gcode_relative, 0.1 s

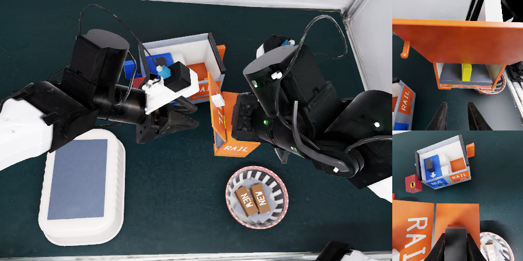R 256 -133 253, 59 17 -79, 1 -98 -21, 22. L 270 -45 213, 3 -91 -41, -100 -4 1, 24. Camera 1 2 714, 43 -10 -90, -5 -99 9

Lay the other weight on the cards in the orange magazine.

T1 G91 G1 X0.1 Y0.1 Z-0.6 A0.0 B0.0 C0.0 S0.0
T2 G91 G1 X0.1 Y-0.1 Z0.3 A0.0 B0.0 C0.0 S23.7
